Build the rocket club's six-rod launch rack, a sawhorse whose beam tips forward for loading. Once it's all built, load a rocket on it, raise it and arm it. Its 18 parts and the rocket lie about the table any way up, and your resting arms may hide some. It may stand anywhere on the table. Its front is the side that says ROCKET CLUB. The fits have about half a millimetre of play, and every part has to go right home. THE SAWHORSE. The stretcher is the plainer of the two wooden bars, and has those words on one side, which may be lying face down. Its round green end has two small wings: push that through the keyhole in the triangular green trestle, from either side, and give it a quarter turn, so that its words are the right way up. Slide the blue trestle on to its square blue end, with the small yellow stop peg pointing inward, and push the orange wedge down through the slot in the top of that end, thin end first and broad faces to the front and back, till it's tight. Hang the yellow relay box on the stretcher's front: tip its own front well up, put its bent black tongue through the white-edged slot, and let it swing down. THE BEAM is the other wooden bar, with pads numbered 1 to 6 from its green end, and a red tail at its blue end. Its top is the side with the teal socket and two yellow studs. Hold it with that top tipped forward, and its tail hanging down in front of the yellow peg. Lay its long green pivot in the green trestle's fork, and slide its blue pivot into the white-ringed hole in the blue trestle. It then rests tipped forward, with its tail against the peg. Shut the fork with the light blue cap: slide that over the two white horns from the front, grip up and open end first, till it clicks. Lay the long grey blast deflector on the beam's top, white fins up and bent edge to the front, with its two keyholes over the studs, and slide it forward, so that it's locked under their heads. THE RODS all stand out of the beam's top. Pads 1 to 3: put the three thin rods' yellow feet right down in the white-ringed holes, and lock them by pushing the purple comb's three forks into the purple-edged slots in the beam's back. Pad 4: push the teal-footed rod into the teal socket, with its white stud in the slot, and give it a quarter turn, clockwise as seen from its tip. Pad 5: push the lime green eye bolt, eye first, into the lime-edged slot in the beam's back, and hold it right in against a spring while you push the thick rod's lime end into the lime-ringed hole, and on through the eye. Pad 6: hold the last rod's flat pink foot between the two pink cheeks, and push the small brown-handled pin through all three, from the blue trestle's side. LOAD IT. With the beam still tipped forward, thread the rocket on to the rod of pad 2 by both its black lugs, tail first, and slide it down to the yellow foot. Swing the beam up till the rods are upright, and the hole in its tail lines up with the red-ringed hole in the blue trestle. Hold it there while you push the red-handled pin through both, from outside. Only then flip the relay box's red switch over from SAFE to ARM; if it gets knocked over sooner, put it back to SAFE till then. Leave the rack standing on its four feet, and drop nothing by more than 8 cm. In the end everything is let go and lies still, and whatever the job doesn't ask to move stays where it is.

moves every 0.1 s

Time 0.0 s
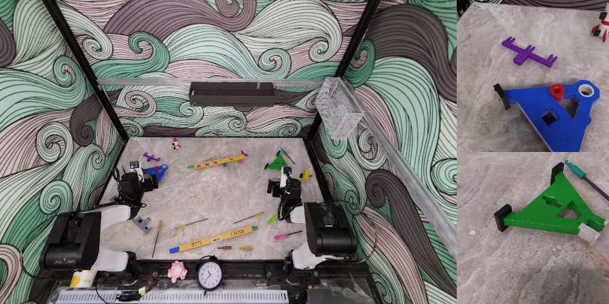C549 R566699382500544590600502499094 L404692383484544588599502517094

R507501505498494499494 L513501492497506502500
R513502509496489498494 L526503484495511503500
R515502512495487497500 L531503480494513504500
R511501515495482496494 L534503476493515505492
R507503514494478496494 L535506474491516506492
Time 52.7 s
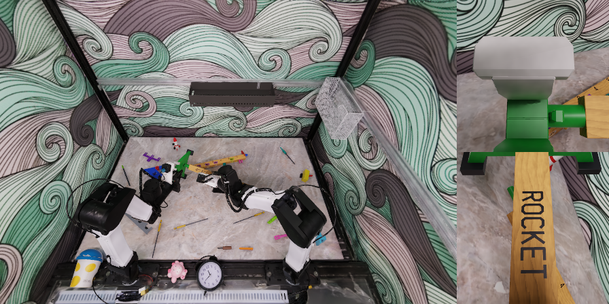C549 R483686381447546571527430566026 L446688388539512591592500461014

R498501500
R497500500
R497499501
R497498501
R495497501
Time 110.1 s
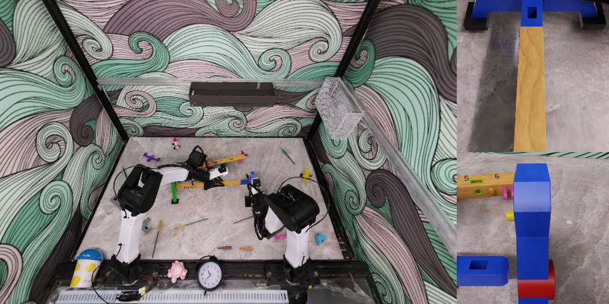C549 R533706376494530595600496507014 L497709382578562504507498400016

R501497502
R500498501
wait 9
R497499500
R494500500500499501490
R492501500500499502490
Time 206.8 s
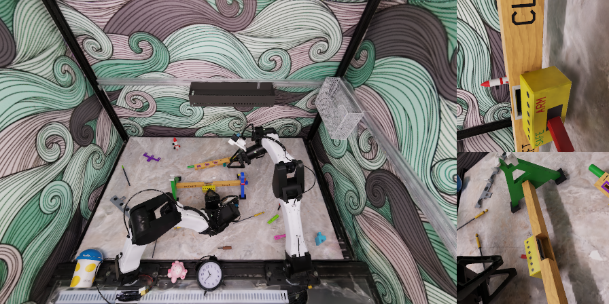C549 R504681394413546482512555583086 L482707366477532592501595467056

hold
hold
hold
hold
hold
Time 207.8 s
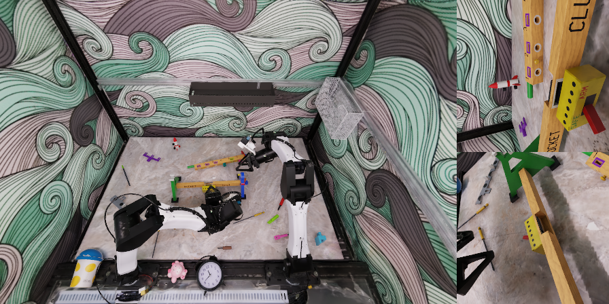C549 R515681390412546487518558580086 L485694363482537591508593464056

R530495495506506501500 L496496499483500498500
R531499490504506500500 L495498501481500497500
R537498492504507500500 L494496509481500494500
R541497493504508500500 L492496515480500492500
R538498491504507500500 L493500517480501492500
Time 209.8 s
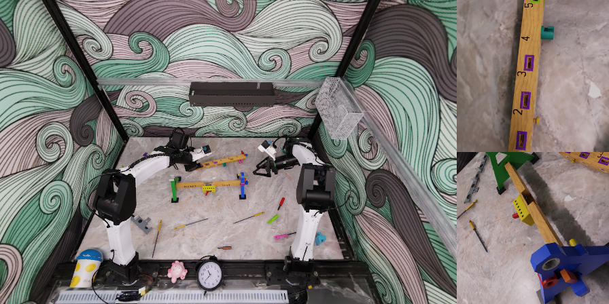C549 R534680385411546501529555579086 L469690403549575545533532411056

L526517529501516476500
L526517522501513481500
L525515518501511484494
L523510515501509486495
L520508516502508488500
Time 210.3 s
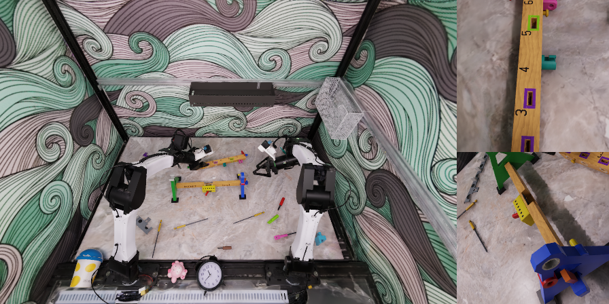C549 R534680385411546501529555579086 L476698410564566539528527408051

L517510513501506490500
L514511510499505491500
L513510508499505492500
L512508507498505492500
L511508506498504492500
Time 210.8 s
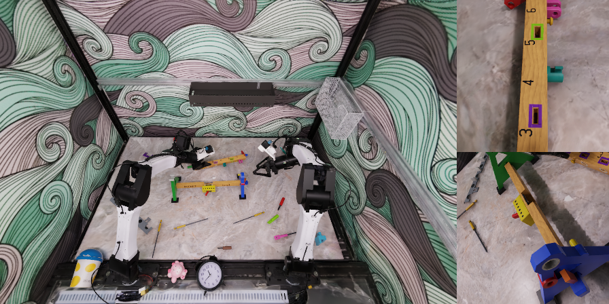C549 R534680385411546501529554579086 L478701413568562539527527408051

L511509506498504493500
L510510505498504493500
L509509505498504493500
L507507503497504494500
L507505502497503494500
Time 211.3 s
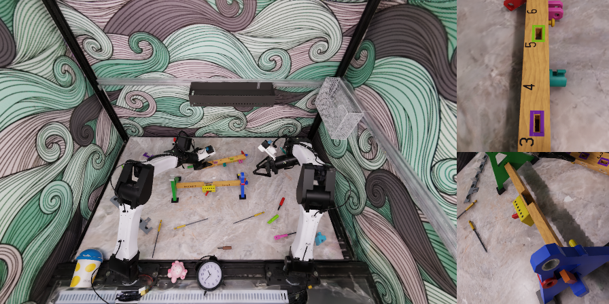C549 R534680385411546501529554579086 L479703414569561538527527408051

L506503502498503495500
L505504501497503495500
L505504501497503495500
L505505501497503495500
L505505499497503496500
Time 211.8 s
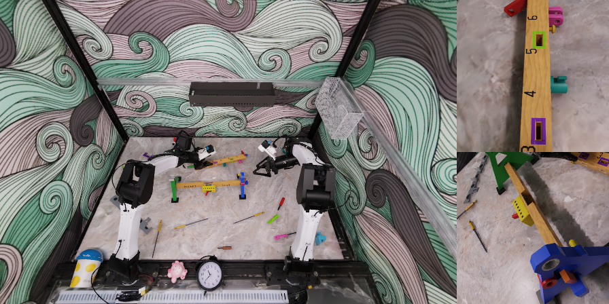C549 R534680385411546501529554579086 L481703415572559537526526407051

L503504498498502497500
L502500499
L501498501
L500498501
hold
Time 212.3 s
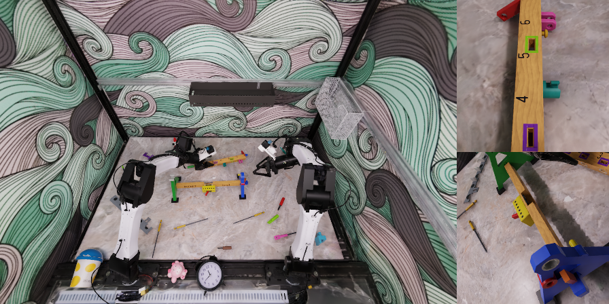C549 R534680385411546501529554579086 L482704414574558534525523406051

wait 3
L498501501
hold
hold
L506510506
L513517511
L513517511501500500500
L513519509
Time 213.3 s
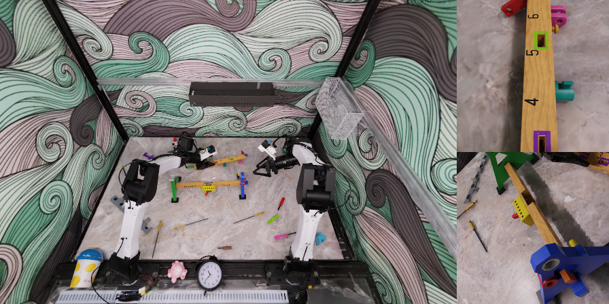C549 R534680385411546501529554579086 L483707418574558535526524406051

L516514506
L519509507
L516506504
L513506503
L510507503
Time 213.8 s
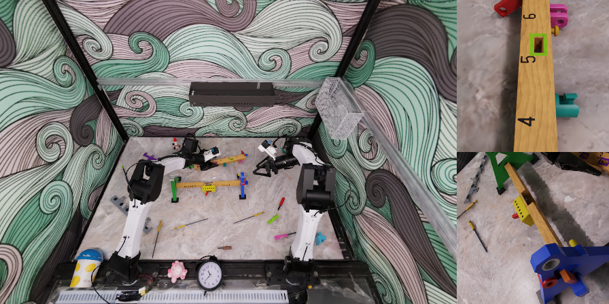C549 R534680385411546501529554579086 L488712420574557535526524406051

L510507504
L510509503
L511508502
L512508502
L510507502
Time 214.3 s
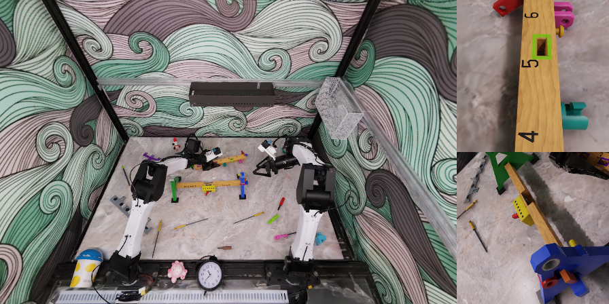C549 R534680385411546501529554579086 L490714421574557535526524406051

L508505501
L506503500
L504502500
L505501500
L505501500
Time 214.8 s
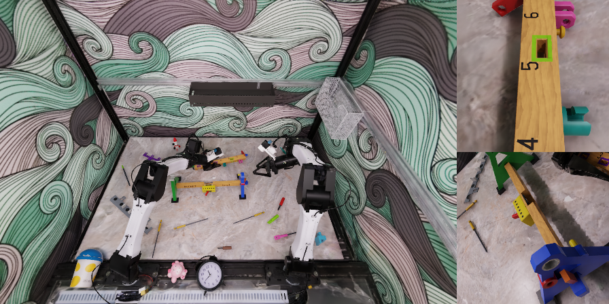C549 R534680385411546501529554579086 L491715422574557535526524407051

L504502500
L503502499
L501502500
hold
hold
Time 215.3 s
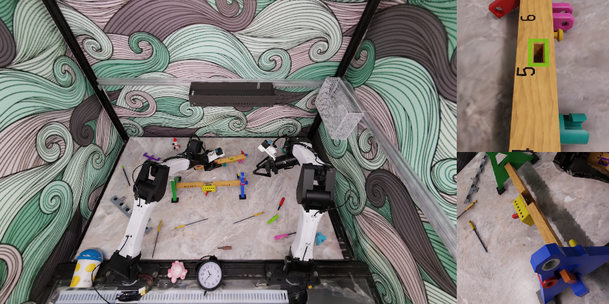C549 R534680385411546501529554579086 L492715421573558536526525407051

L499500500500500500460
L499500500500500500460
L499500500500500500467
L499500500499500500475
L499500500499500500475
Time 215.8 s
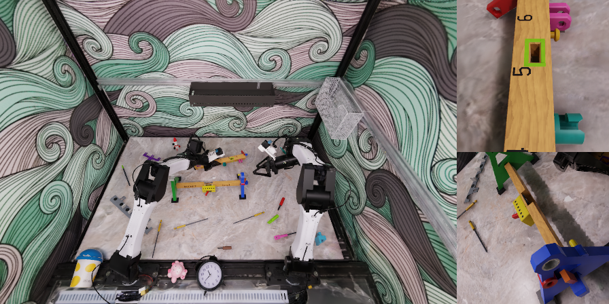C549 R534680385411546501529554579086 L492716421573558536526525407026

L499500499500500500475
L499499499
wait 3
R497502494504504496500 L499485499
R494504489508509492500 L499470498
R493504486511512488500 L496458491495501499490
R492499494515512486500 L493447483490502499490
R495500504515511488500 L493442481490503498490
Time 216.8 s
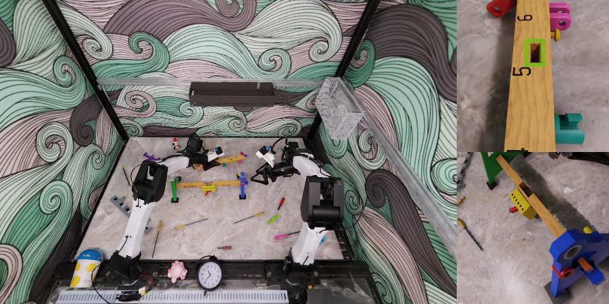C549 R531680377416553512540546579086 L491713418572562531525518405026

R498507505513512488500 L494435478489505495490
R499510504511513488500 L493431476489505494490
R498508501511513488500 L492432475488505493490
R498503502513514488500 L492432470486506493490
R498503502515515487500 L492433466484506492490
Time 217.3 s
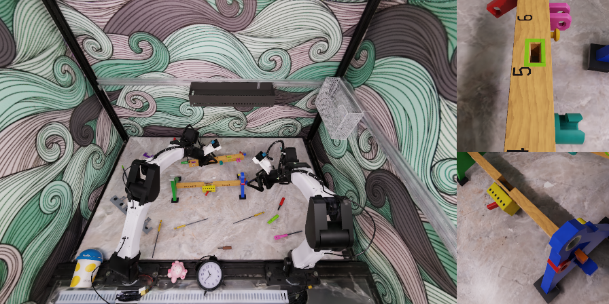C549 R530682372426562528555531577086 L488698411574565517523500403026

R500503504513514488500 L493440467486506493490
R500503503514515487500 L492445461484506492490
R500502503516517486500 L490448457481507492490
R499504498517519485500 L489454453479508491490
R500501499519520485500 L488458452478508491490
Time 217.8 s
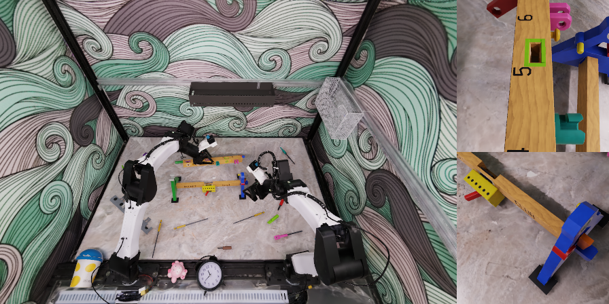C549 R526685365442568545568511572086 L484688401577564499518476405026

R503499503520522485500 L488470450477508491490
R505498505519522486500 L489477450477508491490
R507496509516519490500 L493479461483507491490
R508495510515518491500 L494482465485506491490
R508495509514517492500 L495485469486505491490
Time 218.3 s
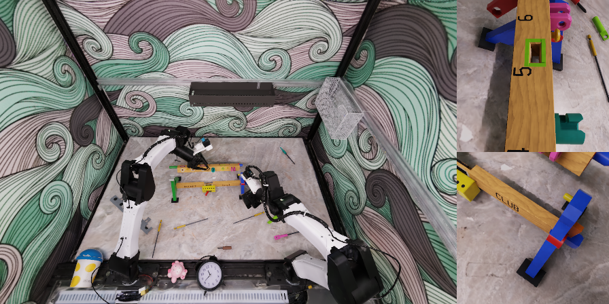C549 R525686361461568562578489562086 L480686389578559481511456411026

R505495506514515493500 L495488471486504492490
R505493506513514495500 L495490473486503492490
R507492508512512497500 L497491478488502493490
R505492508512512497500 L498492481491501493490
R504493506512511497500 L499494484493501494490
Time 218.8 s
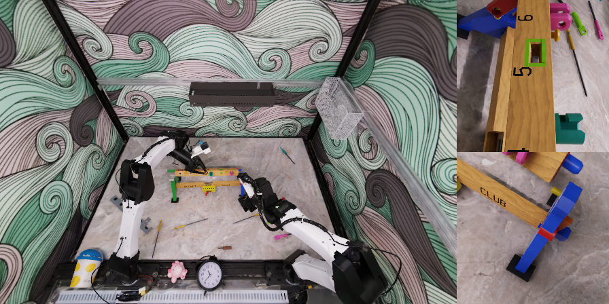C549 R524687359473566570581478553086 L478687383579555473508447415026

R502493504512511497500 L498495485494501494490
R503493503512512497500 L499491488497501494490
R503492503513512497500 L499492487497501494490
R504491505511511499500 L500488489498500494490
R506491508510509500500 L501484492499500494490
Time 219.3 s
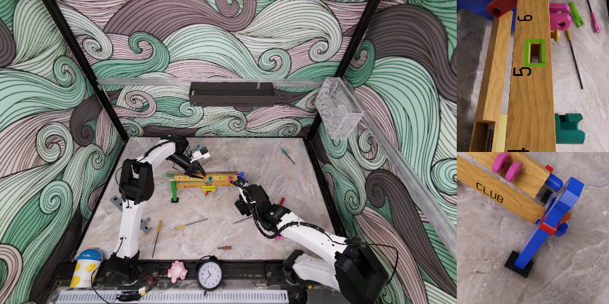C549 R523688357481564575582469547086 L477692380578554470508443418026

R506490509508508502500 L502479495501500494490
R504491508508506502500 L502477496502500493490
R503492507507505503500 L502477496502500493490
R502492507507505503500 L502477496502500493490
R500492506506504503500 L502479497501500494490
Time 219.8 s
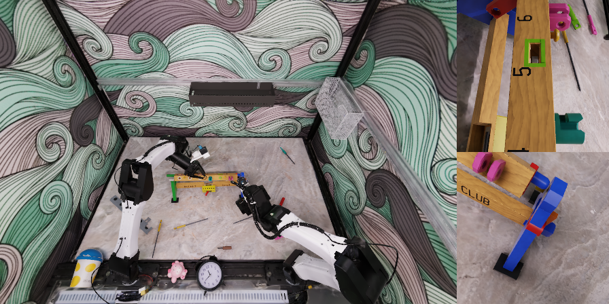C549 R525687358485561578585467542086 L477690380580552470506444417026

R499492505505502502500 L501483497500500496490
R499495503503501502500 L500491497
R500498501 L499497497
L499499498
hold
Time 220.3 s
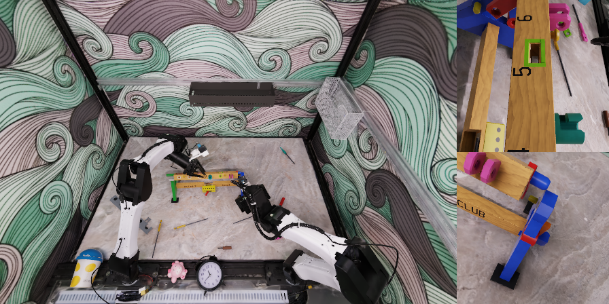C549 R525685359485557580586467539086 L477686379582550470504443418026

hold
hold
hold
hold
hold
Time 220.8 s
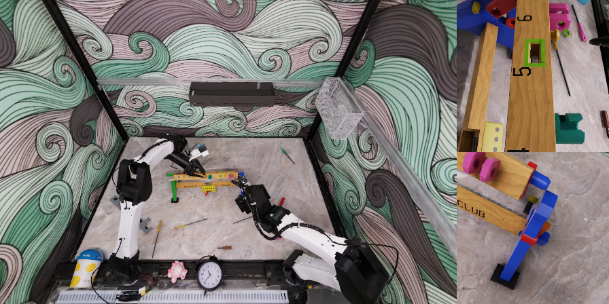C549 R525685359485557580586467539086 L477686379581550470504443418026

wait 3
L499504501
L499507500499499500490
L498510500
L498510500
L499508500
L500506500
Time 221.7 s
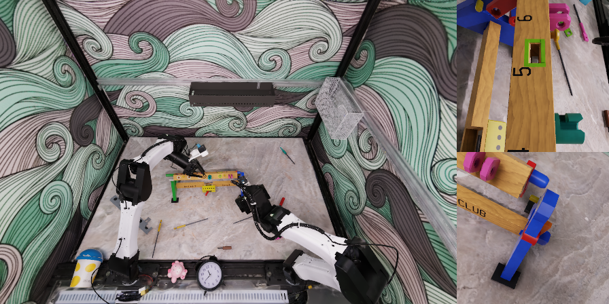C549 R525685359485558580586468540086 L477687379582550471505443418026

L500506499
L500506499
L500506499
L500505499
L500503499
hold
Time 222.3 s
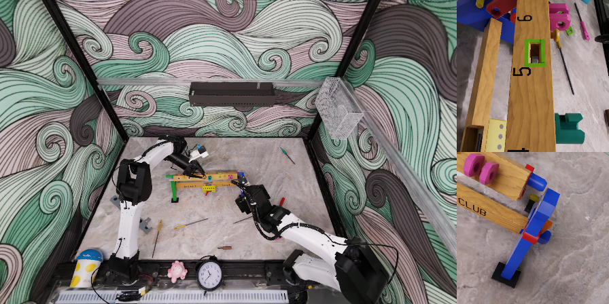C549 R525685359485558580586468540086 L477688379582550470505443418026

hold
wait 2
L500502500
L500505500
L500508500
L500509501
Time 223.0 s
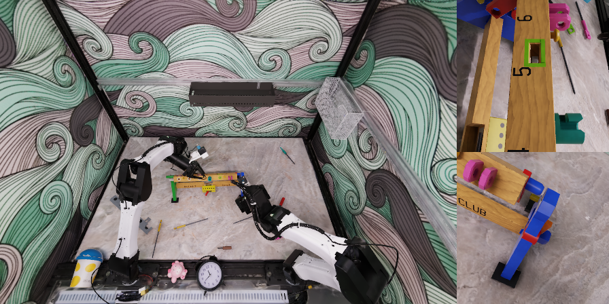C549 R525685359485558580586468540086 L477690379582550470505443418026

L501510502
L501510502
L500512501500500499490
L500514501
L500511501
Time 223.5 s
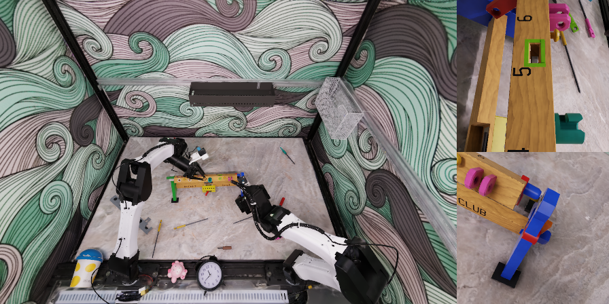C549 R525685359485558580586468540086 L477692379582550471505444418026

L501508501
L501507500
L501507500
L500507500
L500506500
L500506500
L500506500
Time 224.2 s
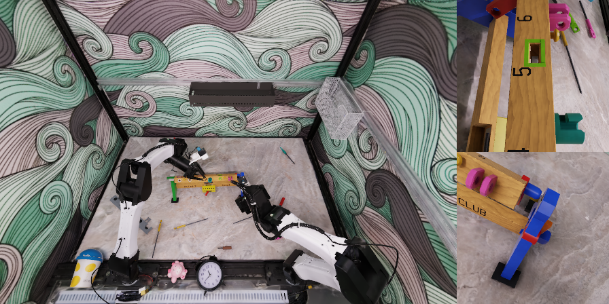C549 R525685359485558580586468540086 L477692379582549471505444417026

L500506500
L500506500
L500504500
hold
hold
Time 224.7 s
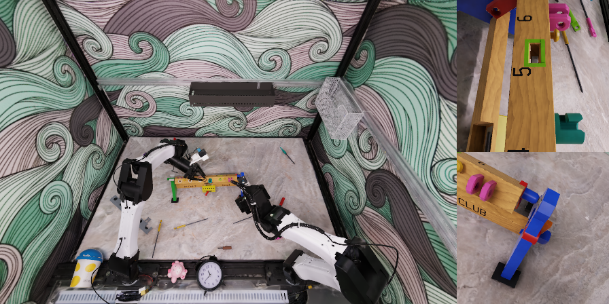C549 R525685359485558580586468540086 L477694379582549471505443418026

hold
hold
L500501500
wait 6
L501501499
L503501499
L503501499
L504500499
L504500500
L504500500
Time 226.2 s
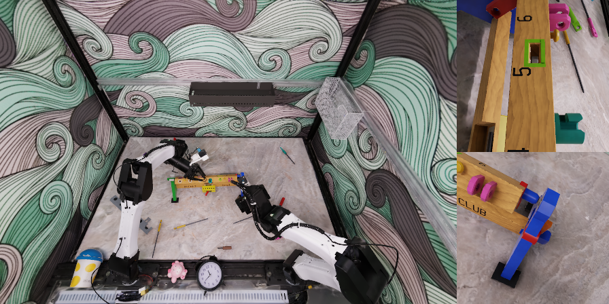C549 R525685359485558580586468540086 L477694380582549471505443418026

L504500500
L503500500
L504500500
L505499500
L507499500
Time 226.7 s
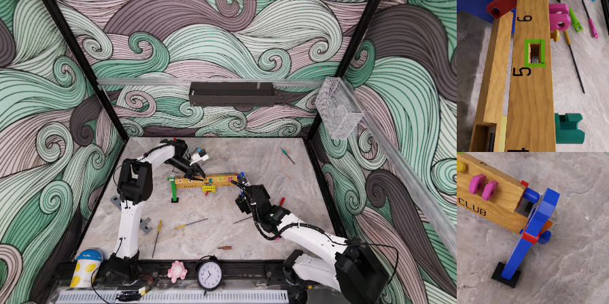C549 R525685359485558580586468540086 L477694380582549471506443418026

L508499500
L508499499
L507499499
L506499499
L506499499
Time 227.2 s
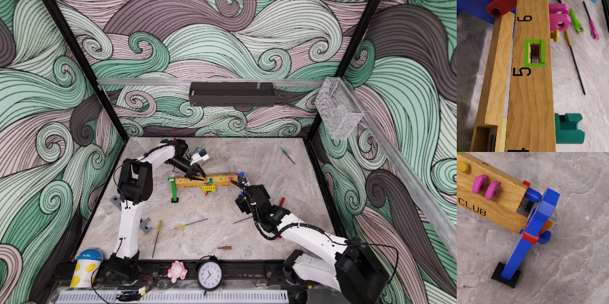C549 R525685359485558580586468540086 L477695380582549472506442419026

L506499499
L505499499
L504499499
L504499499
L504499499
L503499499
L503499499
L503499499
L503499499
L502499499
L502499498
L502499499
L502499499
L502499499
L502499499
L502499499
L500499499
L498498499
L497498499
L497498499502501499490
L497498499
L497498498
L497498498
L497498499
L497498499
L497498499
L497498498
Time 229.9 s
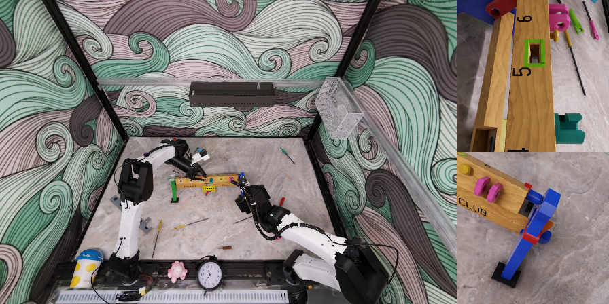C549 R525685359485558580586468540086 L478695380582549472506443418026

L497498499
L497498499
L497499501
L496499502
L496499502
L497499501
L497499501
L497499501
L499499501
L503499499
L505499499
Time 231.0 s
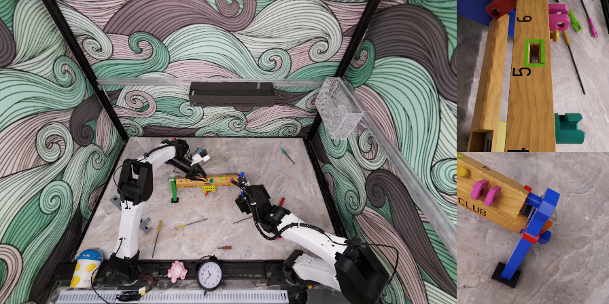C549 R525685359485558580586468540086 L478694379582549471504445417026

L504499500
L506499500
L507499500
L509499500499500500490
L511499500500500500490
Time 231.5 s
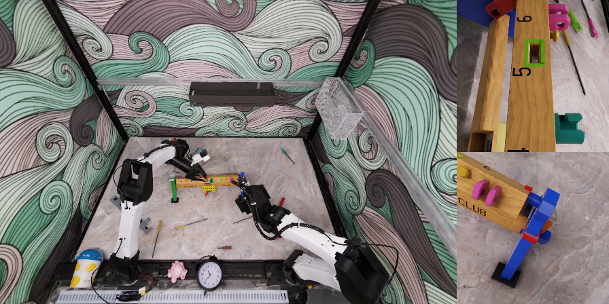C549 R525685359485558580586468540086 L478694379582549471504445417026

L514499500502500500490
L516500500504500500490
L514500500503500500490
L512500500
L511500500
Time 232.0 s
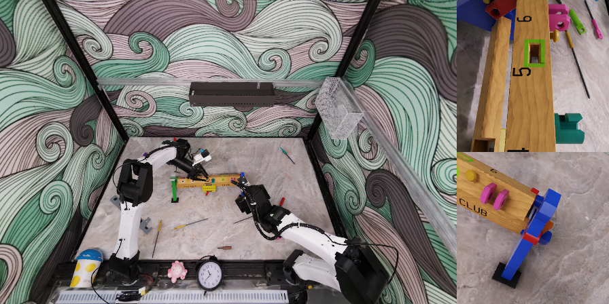C549 R525685359485558580586468540086 L480694379582550473504447415026

L509500500
L509500499
L509500500
L507500499
L505500499
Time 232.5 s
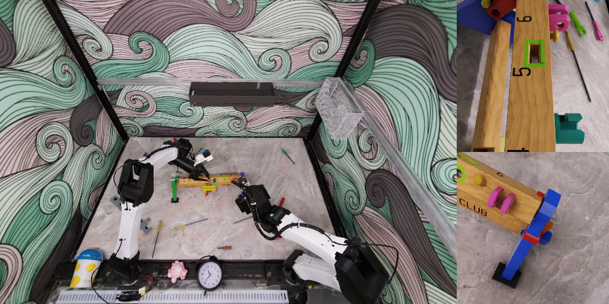C549 R525685359485558580586468540086 L482694380582550473504447415026

L502500499
L501500499
hold
L501500499499500500527
L501500499500500500527
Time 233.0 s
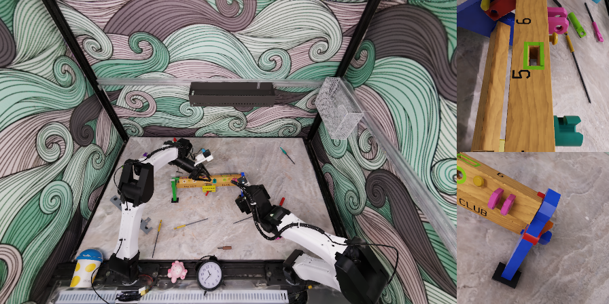C549 R525685359485558580586468540086 L483694379583549473503447415040

L501500499500500501523
L495503502500499503500
L490503506500498504500
L491503506500498504500
R514502495494503500500 L483497508500498504500
R528504489488506500500 L474492511500498504500
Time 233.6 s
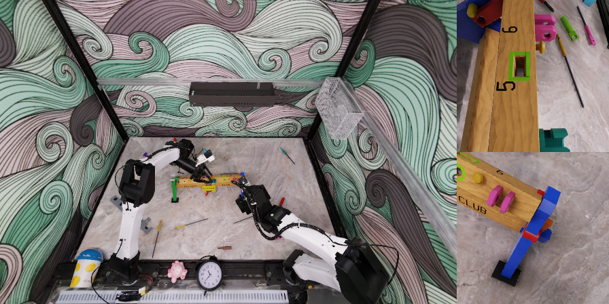C549 R527686358486560579586468539086 L483692379583548472502446416051

R527504489488506501500 L476492510501499503500
R528504484484506502495 L475493507
R529506482481506502495 L475496503499502503500
R521504484484505502500 L481499501498502503500
R525505481482505502500 L488506499498502503500
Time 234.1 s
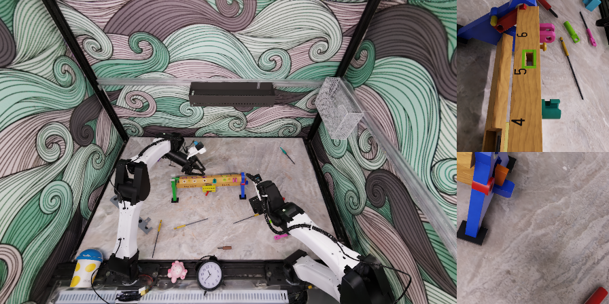C549 R540688355494572569590474534082 L475685383584549476504450414051

R527507478480505502500 L493513496496502503500
R523504482484504502500 L497514496497502503500
R524504480483504502493 L498514497497502503500
R525505477481503502493 L499513498498502503500
R520503482484503502500 L499511499498501502500
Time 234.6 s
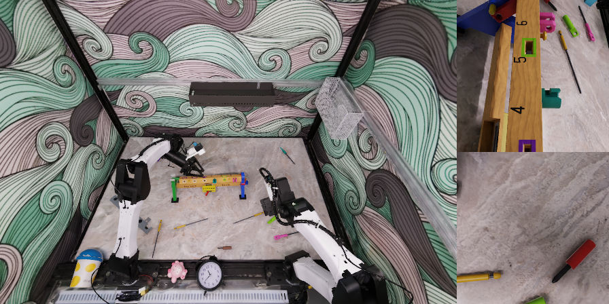C549 R553690350500584554594482528076 L474687382583549473504447415051

R523504480482503502500 L499507499
R525507477479503502500
R521505481483502502500
R522505479482502502493
R523505477480502503493
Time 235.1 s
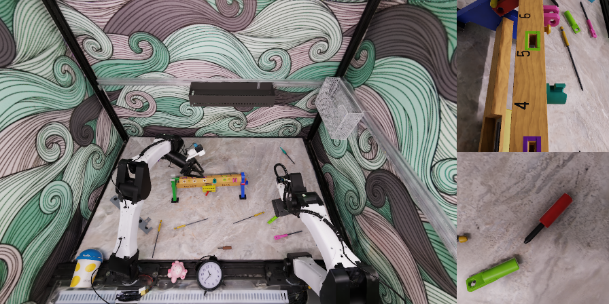C549 R564692345504593537597488522071 L473689382582550473504447415051

R520503482483502503500
R522503480482502503500
R523504477481502504500
R518503481484502503500
R521503479482502503494
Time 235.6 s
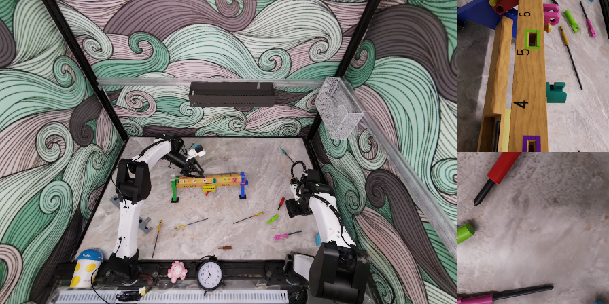C549 R576694340505598519599492513070 L473689382582550473504447416051

R523503477480502504494
R521501481483503503500 L500498501
R523502479482503503500 L500498501
R524502476480503503500 L501498501
R520501480483503503500 L501498501
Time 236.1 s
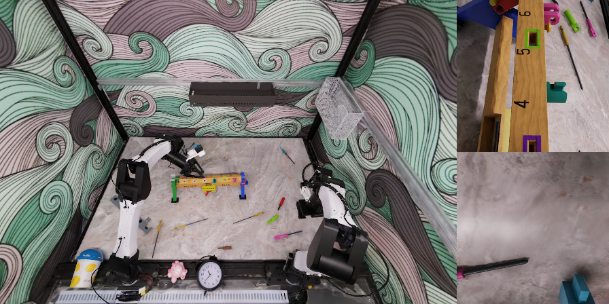C549 R588697335504600499600496507064 L473689382582550473504447415051

R522501479482503503493 L500498501
R518500479483502503493 L500498501
R520500479483503503500
R513499481486502503500 L501498500
R509498483487501503500 L500498500
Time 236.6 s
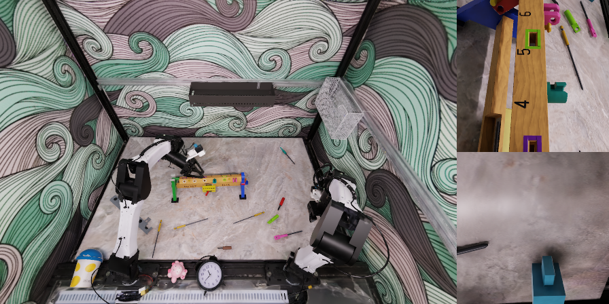C549 R597698331503599484600497500058 L473689382582550473504447415051

R507497484488501503500
R507498485488502504500 L500498501
R506498485488502504500
R504498486489501504500
R503497486489501504500
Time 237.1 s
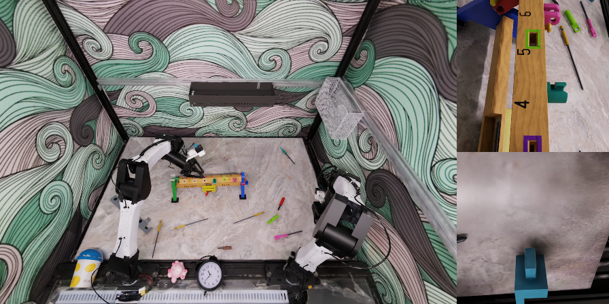C549 R602699330502597477600497498058 L473689382582550473504447415051

R503497486490501504500
R503497486490501504500
R501497487491500504500
R497497488492500504500
R495496490493499504500
